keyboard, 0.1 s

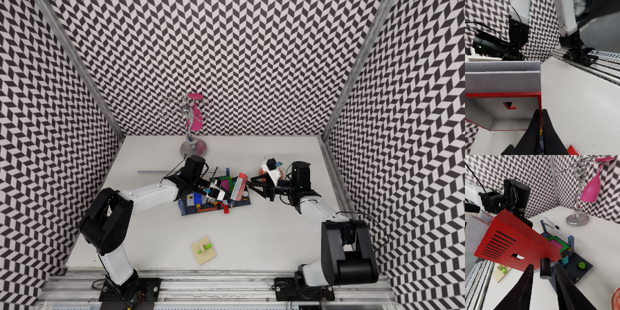R 73 699 431, -94 20 29, 34 28 90, 33. L -4 711 375, 93 25 -26, -35 48 -80, 3. Camera 880, -1 77 63, 100 1 0

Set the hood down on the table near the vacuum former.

R> a2 f1 w1 x1 L> x3
